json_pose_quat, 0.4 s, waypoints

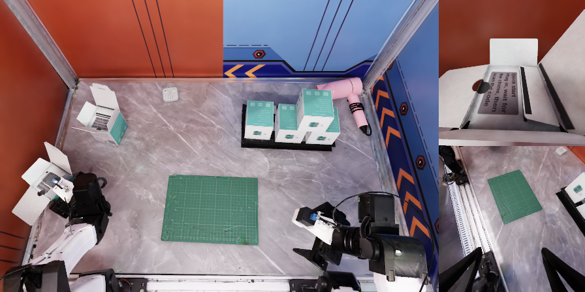R 134 -214 210, 27 58 -77, 91 -42 0, 93. L 276 467 101, 44 82 -36, 87 -49 -3, 81. Camera 6 -14 950, 44 1 -90, 1 -100 -1
{"right": {"position": [0.134, -0.214, 0.210], "rotation": [0.182, -0.792, -0.507, -0.288], "gripper": 0.093}, "left": {"position": [0.276, 0.467, 0.101], "rotation": [0.297, -0.716, -0.411, -0.480], "gripper": 0.081}}

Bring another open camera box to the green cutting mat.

{"right": {"gripper": 0.094}, "left": {"position": [0.271, 0.390, 0.103], "rotation": [0.169, -0.813, -0.208, -0.516], "gripper": 0.075}}
